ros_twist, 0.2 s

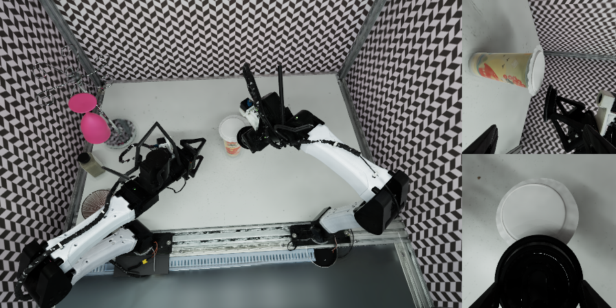R 285 -83 219, 44 34 -83, 61 -79 0, 67. L 243 87 215, 69 -66 -29, 22 -20 96, 79. Camera -146 15 927, 46 -3 -89, -6 -100 0

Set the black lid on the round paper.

right_twist: {linear: {x: 0.021, y: 0.021, z: 0.008}, angular: {x: 0.00, y: 0.00, z: 0.00}}
right_gripper: {position: 0.057}
left_twist: {linear: {x: 0.000, y: 0.000, z: 0.000}, angular: {x: 0.00, y: 0.00, z: 0.00}}
left_gripper: {position: 0.080}
